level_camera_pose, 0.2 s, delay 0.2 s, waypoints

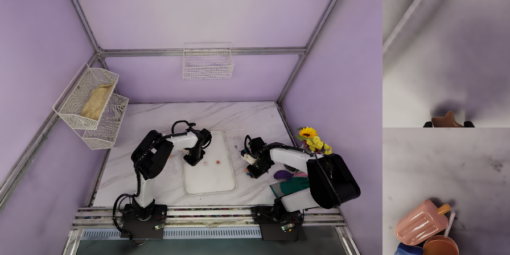R 321 848 341, 1 100 -1, 85 0 52, 31. L 6 839 404, -1 100 -2, 69 2 72, 20. Camera 861, -1 79 61, 100 1 0
R580712335501600499585500552031 L501710351499600498569502572020

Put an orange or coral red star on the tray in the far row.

R580712336500600499585501553030 L501711351499600499570501572017
